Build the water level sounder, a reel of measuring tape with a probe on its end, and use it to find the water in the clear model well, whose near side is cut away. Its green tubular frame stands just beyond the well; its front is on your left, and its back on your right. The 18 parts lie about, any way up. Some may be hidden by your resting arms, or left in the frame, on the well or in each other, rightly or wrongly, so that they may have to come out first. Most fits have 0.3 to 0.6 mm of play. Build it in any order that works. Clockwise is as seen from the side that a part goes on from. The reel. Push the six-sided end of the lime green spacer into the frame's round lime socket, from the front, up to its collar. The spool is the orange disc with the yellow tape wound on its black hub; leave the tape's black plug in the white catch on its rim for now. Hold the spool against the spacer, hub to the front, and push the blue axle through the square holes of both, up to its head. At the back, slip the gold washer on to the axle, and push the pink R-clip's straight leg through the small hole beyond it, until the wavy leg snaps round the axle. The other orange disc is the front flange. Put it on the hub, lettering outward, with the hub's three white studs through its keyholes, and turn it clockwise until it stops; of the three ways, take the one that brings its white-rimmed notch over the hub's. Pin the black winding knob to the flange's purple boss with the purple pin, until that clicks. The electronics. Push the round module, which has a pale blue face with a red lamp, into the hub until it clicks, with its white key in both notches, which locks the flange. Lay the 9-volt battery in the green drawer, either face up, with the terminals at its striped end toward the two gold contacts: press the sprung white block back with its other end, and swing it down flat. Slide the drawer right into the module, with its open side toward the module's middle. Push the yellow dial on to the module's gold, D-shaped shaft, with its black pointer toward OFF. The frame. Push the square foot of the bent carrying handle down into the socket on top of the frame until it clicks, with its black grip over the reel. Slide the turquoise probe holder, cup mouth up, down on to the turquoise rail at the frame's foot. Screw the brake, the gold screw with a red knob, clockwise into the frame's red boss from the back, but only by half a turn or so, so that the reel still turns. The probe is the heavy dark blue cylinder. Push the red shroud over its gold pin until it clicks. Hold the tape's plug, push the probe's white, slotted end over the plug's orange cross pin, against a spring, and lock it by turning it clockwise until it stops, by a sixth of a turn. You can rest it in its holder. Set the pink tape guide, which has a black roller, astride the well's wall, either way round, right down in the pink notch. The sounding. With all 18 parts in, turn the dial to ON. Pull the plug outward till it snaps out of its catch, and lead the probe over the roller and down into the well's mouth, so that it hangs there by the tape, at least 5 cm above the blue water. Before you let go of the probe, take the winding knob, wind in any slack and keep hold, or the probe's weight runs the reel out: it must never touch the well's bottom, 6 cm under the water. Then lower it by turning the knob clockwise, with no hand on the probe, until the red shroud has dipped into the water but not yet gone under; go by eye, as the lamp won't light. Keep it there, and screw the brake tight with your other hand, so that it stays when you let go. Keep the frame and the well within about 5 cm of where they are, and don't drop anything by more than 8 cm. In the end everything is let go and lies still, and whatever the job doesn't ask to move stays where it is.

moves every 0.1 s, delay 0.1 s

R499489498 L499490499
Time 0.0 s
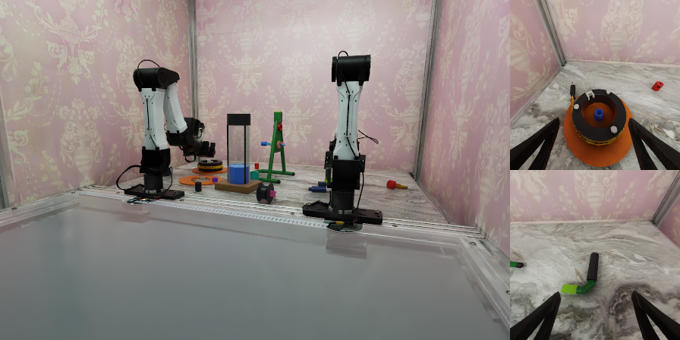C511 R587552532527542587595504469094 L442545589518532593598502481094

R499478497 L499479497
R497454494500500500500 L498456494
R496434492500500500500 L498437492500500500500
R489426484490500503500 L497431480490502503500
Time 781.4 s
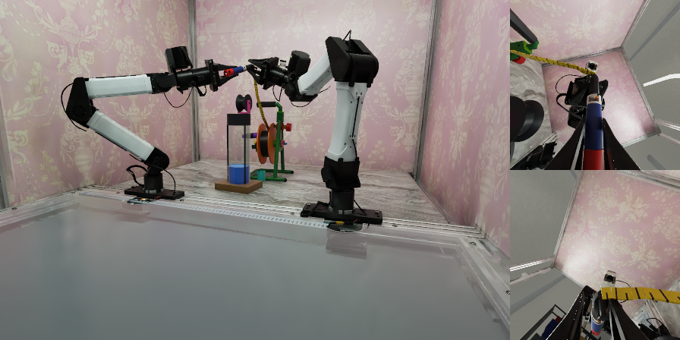C511 R493459527416462539486585551031 L484465516593480529487404474022

R498507507495498500500
R499506508495499500500
R499505508496499500500
R500503506
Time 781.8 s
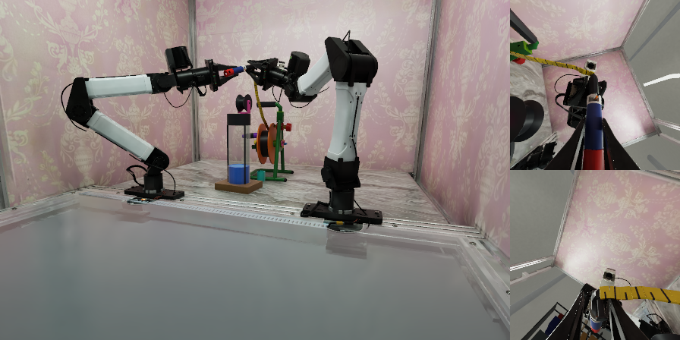C511 R492460527415464538485586549031 L484465516593480529487404474022

R500503504
R500502502
hold
hold
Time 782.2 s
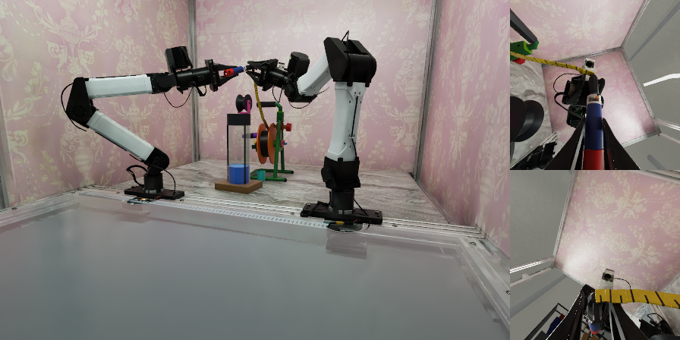C511 R492461528415464538485587547031 L484465516593480529487404474022

R499500499
R498499498
R498499498500501500469
R498498498501501500468
R499499499501501500485
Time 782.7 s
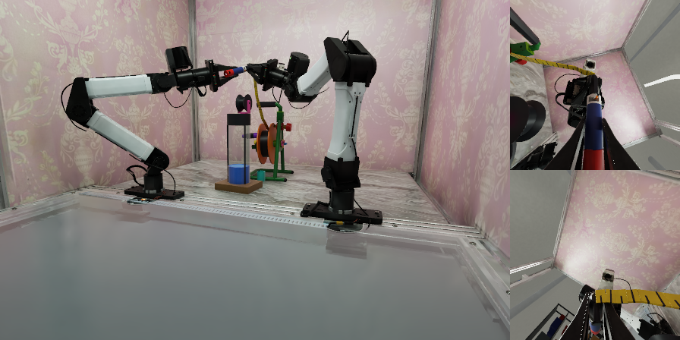C511 R492461529415465539485587547015 L484465516593480530488404475022

R500499499500501500486
R500499499500501500486
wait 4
R499500497500500499490 L501499502499501500490
R496501495500498499490 L501499505
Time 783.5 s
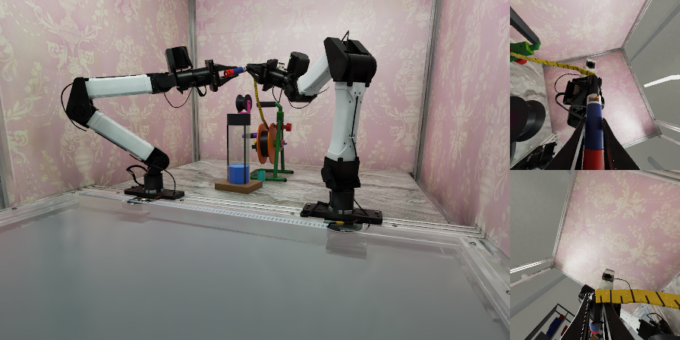C511 R492461529415465539485587547015 L484465516593480530488404475022

R496502495 L501499504
R494503493500496499490 L501498505497502499490
R492504490500494498490 L502498507496502500490
R492504490500494498490 L502498507496502500490
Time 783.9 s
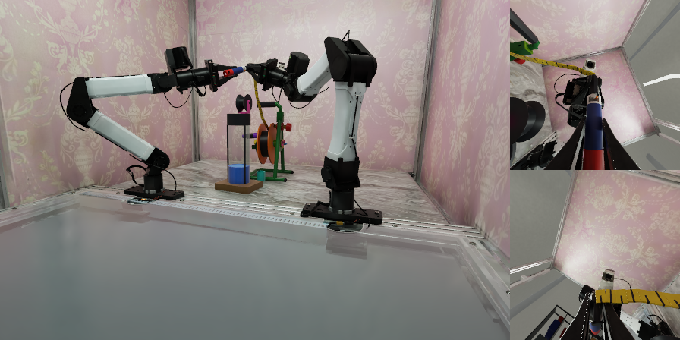C511 R492460529416464540486587547015 L483465516594480528487404475022

R492503489501494498490 L502498505496501500490
R492504489501493497490 L502498503496501499490
R492504488501493497490 L501498503497500499490
R492503488501493497490 L501498504497499499490
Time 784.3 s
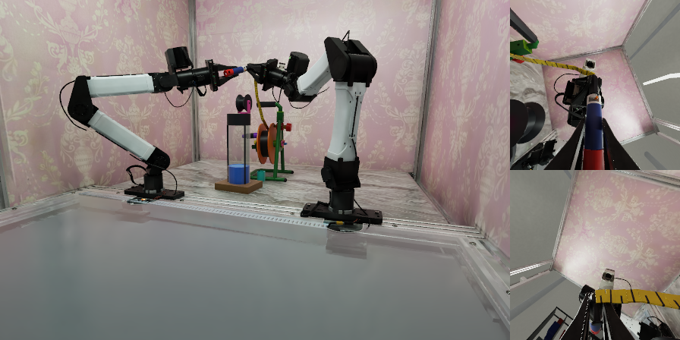C511 R492461530416465541486587547015 L484465517594481527487404476022

R493502488502494498490 L500497503497499499490
R493501489502494498490 L500497503497499499490
R494502490502495498490 L500497502
R494502491501495498490 L500498502
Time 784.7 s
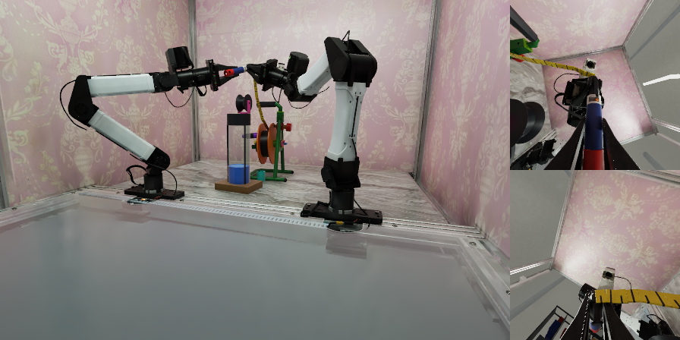C511 R492461529415465540486588546015 L484465517595481526487403477022

R494502491501495498490 L500499502
R494503492501495498490 L500499503
R495503492501496498490 L500499503
R495503493501496498490 L500499503
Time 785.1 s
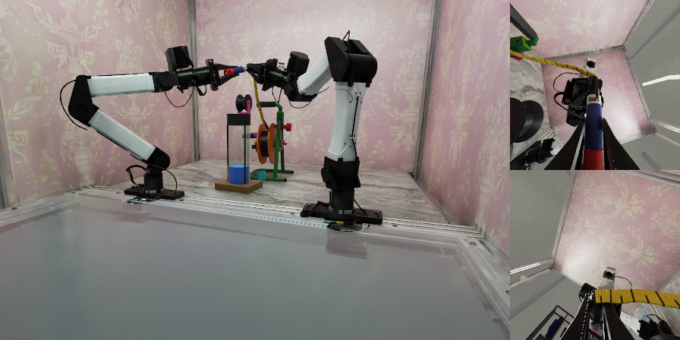C511 R492461529415465540486587547015 L484464517595481526486403478022

R495503493501496498490 L500500503
R495503493501496498490 L500500503
R495503493501496498490 L500500503
R495503493501496498490 L500500503
R495503493501496498490 L500500503
R495504493500496498490 L500500503
R495504493500496498490 L500500503
R495504494500496498490 L500500504504497503490
R495504495500496498490 L501501504508496507490
R496504495500497499490 L501501504511495510490
R496504496500497499490 L502502504514494512490
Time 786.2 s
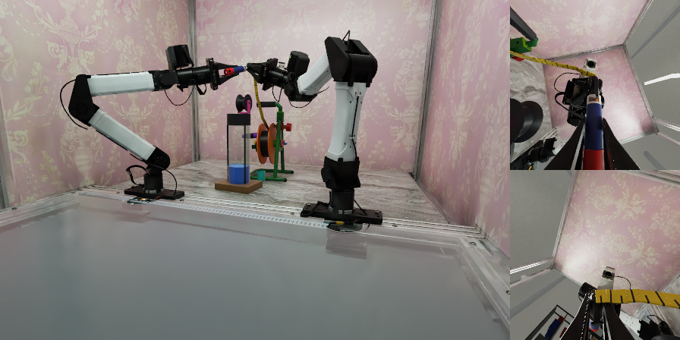C511 R492460529416464540486587548015 L484464517595483526489404476022

R495505496499497498490 L501502504515493513490
R495506496499497498490 L501503505516493514490
R494507497498496498490 L500504506516492514490
R494507497498496498490 L500504505516492514490
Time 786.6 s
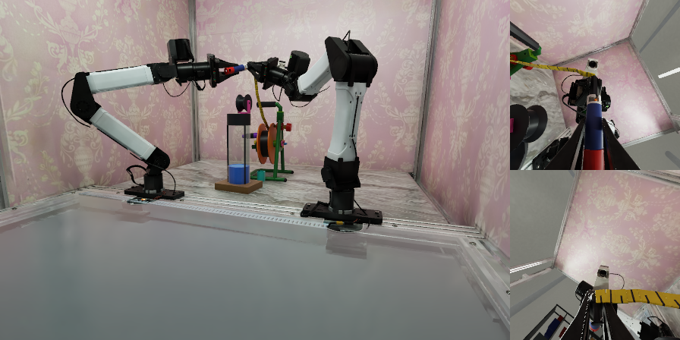C511 R492459528416463539485586549015 L485463517596491527501407464022

R494508497498497498490 L500505505516492514490
R494508497498497498490 L500505506516492514490
R494508497498496498490 L500505507516492515490
R494508497498496498490 L500504506516493515490
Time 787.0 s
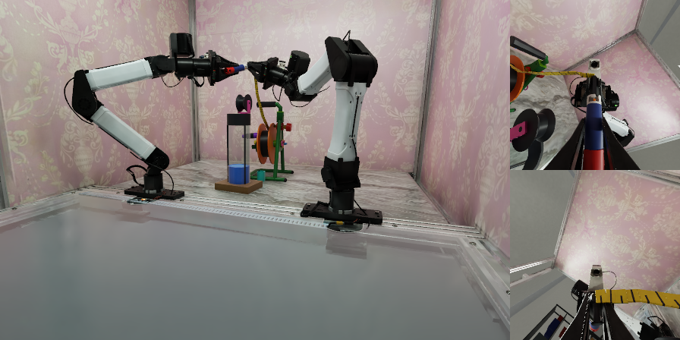C511 R492459528416463539485586549015 L485463516595499531515413452022

R494508497498496498490 L500504506516493515490
R494508497498497498490 L500504505516493514490
R494508497498497498490 L500504505516493514490
R494508497498496498490 L500504506516493514490
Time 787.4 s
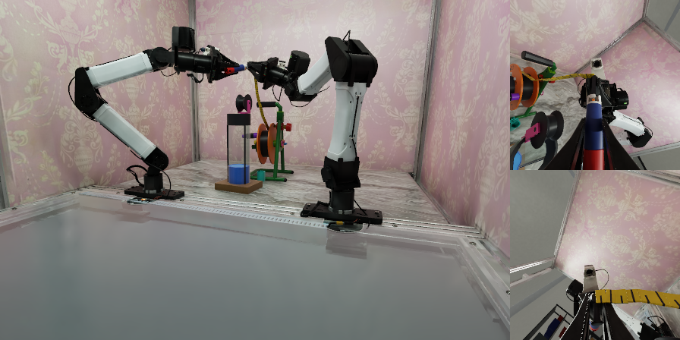C511 R492459528416463539485586549015 L485463516593507536528423443022

R494508497498496498490 L499504507516493514490
R494508497498496498490 L500504506516493514490
R494508497498497498490 L500504505516493514490
R494508497498497498490 L500504506516493514490
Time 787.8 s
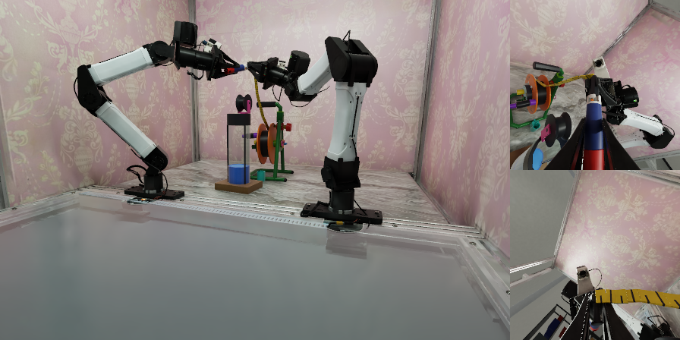C511 R492459528416463539485586549015 L485463516590514541540436435022

R495507499498497498490 L499505506518492517490
R496507500498498498490 L499505505520492519490
R498506502498499499490 L498507504516494516490
R501505505498501500490 L496508504511496511490
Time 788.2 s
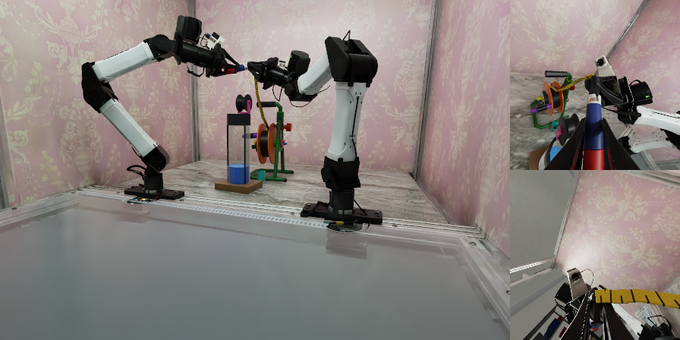C511 R492459528416463539485586549015 L485463516585520549552453429022

R500505504 L497508502506498507490
R500505504 L497507502504499505490
R500505504 L497507502503499504490
R501504504 L497507501503499504490
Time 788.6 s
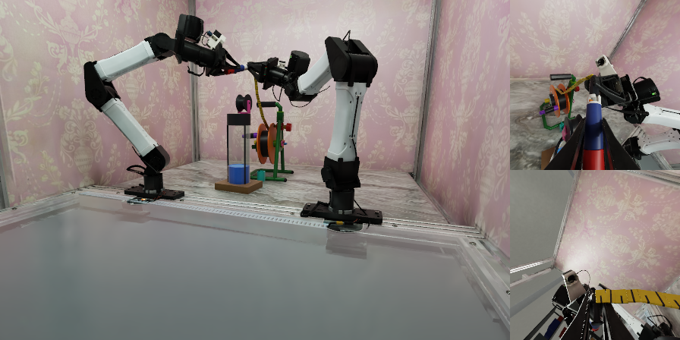C511 R492459528416463540485586549015 L485463517583521551555459427022

R500504504 L497507501502499504490
R500504504 L497507502502499503490
R501504504 L497507502502499503490
R501504504 L498507502502500503490
